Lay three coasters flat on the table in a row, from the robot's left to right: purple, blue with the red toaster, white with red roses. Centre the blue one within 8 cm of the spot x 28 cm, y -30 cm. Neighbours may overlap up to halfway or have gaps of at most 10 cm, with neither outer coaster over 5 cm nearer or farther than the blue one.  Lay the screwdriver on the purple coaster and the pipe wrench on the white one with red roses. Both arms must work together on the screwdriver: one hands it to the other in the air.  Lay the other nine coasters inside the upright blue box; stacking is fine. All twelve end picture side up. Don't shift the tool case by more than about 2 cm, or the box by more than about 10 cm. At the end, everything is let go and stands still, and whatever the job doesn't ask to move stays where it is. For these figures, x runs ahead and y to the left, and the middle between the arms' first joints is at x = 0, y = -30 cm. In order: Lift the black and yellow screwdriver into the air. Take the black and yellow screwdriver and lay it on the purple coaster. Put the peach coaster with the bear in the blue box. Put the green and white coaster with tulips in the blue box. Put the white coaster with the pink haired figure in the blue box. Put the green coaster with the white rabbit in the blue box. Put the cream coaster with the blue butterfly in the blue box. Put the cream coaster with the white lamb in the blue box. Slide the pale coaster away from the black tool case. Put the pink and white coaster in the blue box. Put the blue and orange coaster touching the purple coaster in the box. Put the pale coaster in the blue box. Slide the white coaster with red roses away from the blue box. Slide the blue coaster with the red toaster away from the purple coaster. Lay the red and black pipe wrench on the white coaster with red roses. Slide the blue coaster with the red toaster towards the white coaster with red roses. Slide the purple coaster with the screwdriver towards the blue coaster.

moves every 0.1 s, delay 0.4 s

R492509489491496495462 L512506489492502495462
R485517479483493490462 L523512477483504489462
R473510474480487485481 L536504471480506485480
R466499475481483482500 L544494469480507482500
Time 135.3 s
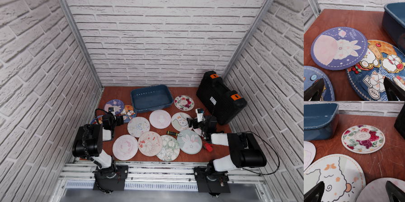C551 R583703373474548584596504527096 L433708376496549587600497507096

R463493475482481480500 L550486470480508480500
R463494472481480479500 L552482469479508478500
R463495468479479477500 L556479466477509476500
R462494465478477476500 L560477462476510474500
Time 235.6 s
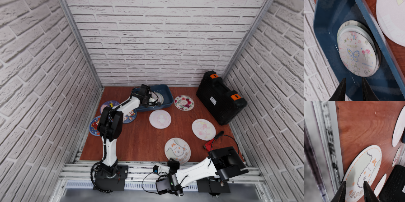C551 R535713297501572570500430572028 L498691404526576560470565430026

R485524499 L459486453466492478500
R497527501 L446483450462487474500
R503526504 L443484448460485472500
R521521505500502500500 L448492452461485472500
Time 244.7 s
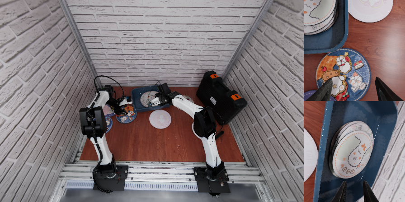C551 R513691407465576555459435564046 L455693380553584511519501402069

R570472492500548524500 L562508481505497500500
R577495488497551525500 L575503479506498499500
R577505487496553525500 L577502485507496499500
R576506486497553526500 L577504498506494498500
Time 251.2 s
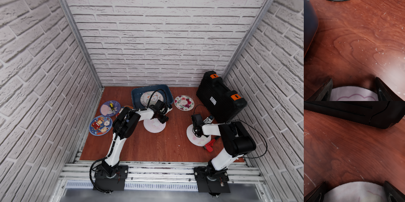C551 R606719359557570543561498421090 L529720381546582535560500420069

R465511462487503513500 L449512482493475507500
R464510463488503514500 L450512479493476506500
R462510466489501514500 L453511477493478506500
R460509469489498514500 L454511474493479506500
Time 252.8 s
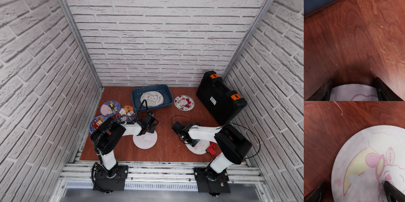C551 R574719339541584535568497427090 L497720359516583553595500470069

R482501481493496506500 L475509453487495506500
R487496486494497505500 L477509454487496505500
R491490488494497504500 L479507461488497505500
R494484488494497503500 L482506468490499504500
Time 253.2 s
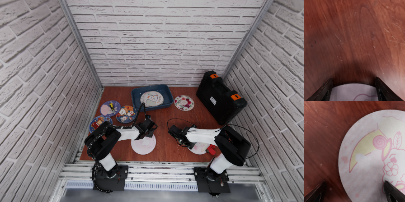C551 R568719335536586536573497432090 L494720350513586550597500475069

R494472490495497502500 L487500479492499503500
R493460495498497503500 L490494487495500502500
R490454505502497505500 L490489488494500503500
R493455510503497506500 L490485489494500503500
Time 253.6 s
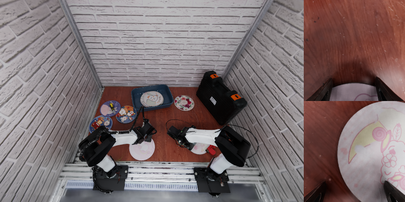C551 R567719332536588531574494433090 L491720342510588547598500478069

R494469509503497505500 L493473491495501502500
R494480506503498505500 L497465496
R492488504503498505500 L503461501
R491490504503498505500 L509461509503500495500
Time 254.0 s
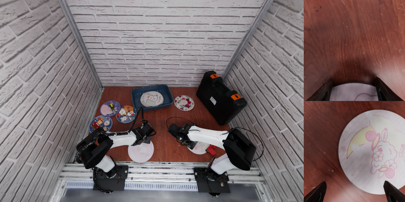C551 R566708332534589530574494434090 L488720338507590543598503478069

R490489505504498505500 L511465513505500494500
R490489505504498505500 L512468515505500493500
R490490505504498505500 L513469515506500492500
R490489505504498506500 L513469516506500492500
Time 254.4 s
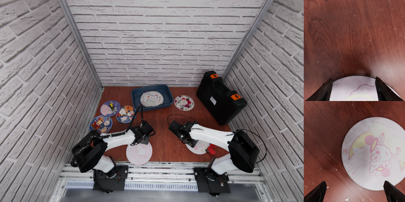C551 R567706333534589530575493434090 L486715335502593537597507478069

R491490505504498505500 L514469516507500491500
R492493504503499504500 L514469517507500491500
R495497503 L514468517507500491500
R497500502 L513469517507500491500
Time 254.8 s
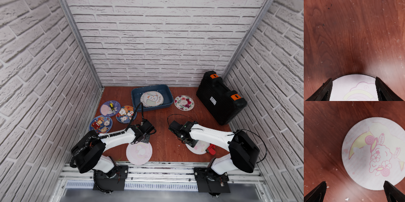C551 R566705333533589531575495434090 L487712336502593538597507478069

R497501501 L512471515507500491500
R498501501 L511474514506500492500
L510475513506500492500
L510475513506500492500
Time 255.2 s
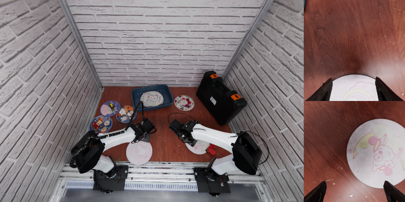C551 R565703334531589533575498434090 L488710337503592538597506477069

L510475514506500492500
L509478512506500493500
L506486508504500495500
L503496503
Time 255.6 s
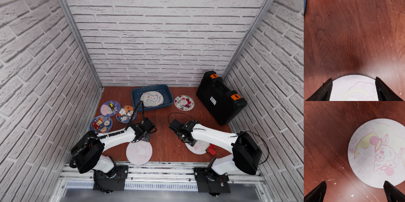C551 R565703334530589533575499434090 L488709338504592539597505477069

hold
hold
hold
hold
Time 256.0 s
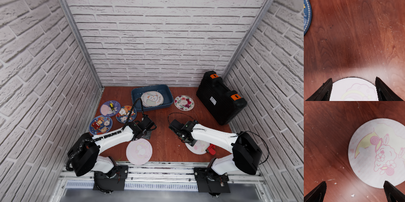C551 R564703334530589534575500434090 L490703340510590543597501477069

hold
hold
hold
R499502502499490501460 L497503489500507508460
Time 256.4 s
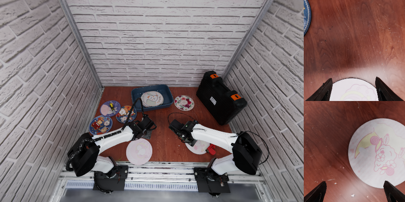C551 R564703334530589534575500434090 L491703341510589543597500477069

R499504505499481502460 L494505479500515516460
R505506504498469503460 L497505462501528527476
R511506504498461503469 L500506448502539535500
R515506504498457503479 L504505443507544539500
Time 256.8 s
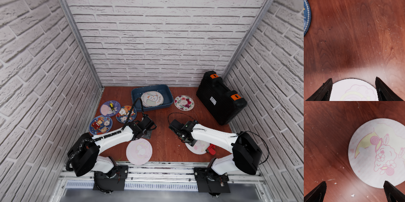C551 R564703334529589534577499436071 L491703341511589544597500477051

R513506504499455503494 L504503446512545540500
R511506504499454502500 L506505450520543539500
R510506503500453502500 L508506453526541538500
R510506506502454502500 L510511455527538533500
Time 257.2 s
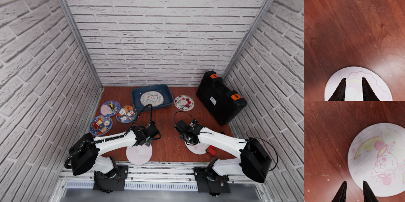C551 R569706334516592537592499462021 L495704326505590543579523443027

R511506508503456502500 L511514458525534528500
R510512509504464501500 L506514472518523520500
R509518510505472500500 L503513483513514513500
R504521507505482500500 L500505496508506506500
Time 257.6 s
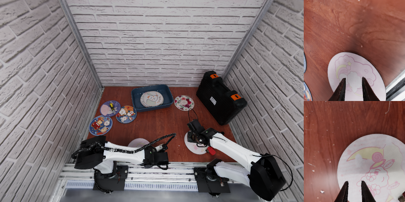C551 R576708334500593536600500499021 L501709305500581558529556422027

R502520506504491500500 L500501500506502503500
R498515506504495501500 L503506500504501500500
R498512506504498502500 L505514499504501500500
R501515495498499501500 L499518502504501501500
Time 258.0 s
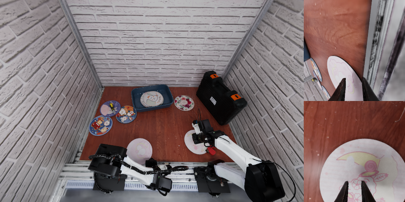C551 R582714334492594534597499525021 L503715296501574567502567426027

R504519483493500500500 L491518504504500502500
R497516485494500502500 L474512506504500502500
R491516486493499505500 L460510505504500504500
R488515489494499505500 L452509503502500504500
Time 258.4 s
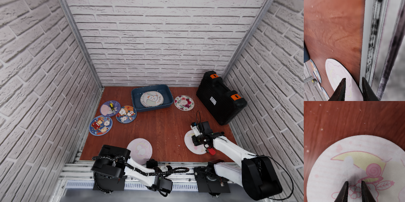C551 R582719334492594533596498529021 L506718296503574567502567426027

R486513493495500505500 L452507500500499503500
R481513497495500504500 L456507500499499502500
R478513499495501504500 L457507501499498503500
R478514498494501503500 L460507503499498503500
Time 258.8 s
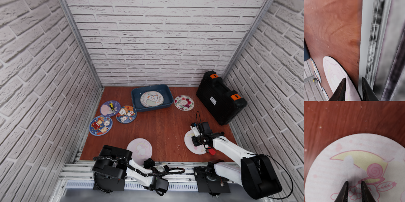C551 R582719334491594534596498529020 L497720298503570571500571430026

R500500500500500500500 L500500500500500500500
R500500500500500500500 L500500500500500500500
R507501494
R503501494 L497501499
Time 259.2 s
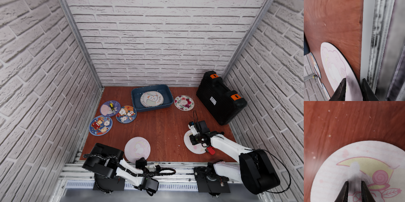C551 R579719336491594534595498531020 L488721299506570572501572430026

R502501496 L496501500
R502501496 L496501500
R502501497 L496501500
R502501497 L495504497499499505500
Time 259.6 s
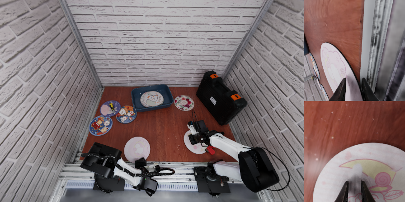C551 R577719337490594533595498532020 L489720299506570571502571430026

R502501497 L494507494498497509500
R501501498 L485507497498497508500
L476507499498497505500
L467507502498497503500
L463507504498498503500
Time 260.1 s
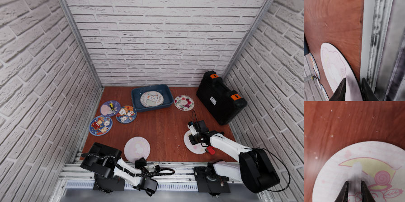C551 R578719336491594533595498532020 L489720299505570572500572430026

L465504504500497507492
L466501504503496510492
L468488505508497513477
L471474506513497512481
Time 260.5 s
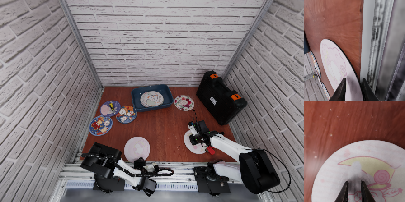C551 R578719336491594533595498532020 L486720299507569572502572430026

L476460509519498511484
L480451512523498510486
L488444514523499507489
L493439516524501506492
